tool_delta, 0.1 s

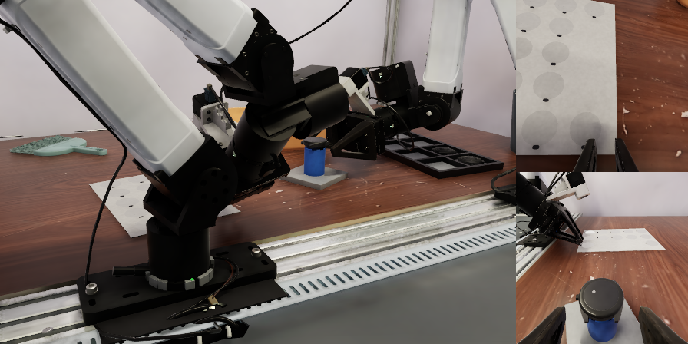R 112 210 773, -85 18 -49, -50 2 87, 66. L -41 232 610, -30 69 66, 83 -16 54, 17. Camera 266, 0 32 95, 100 0 0

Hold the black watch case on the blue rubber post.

R503500507500501499501 L502503502498504497499
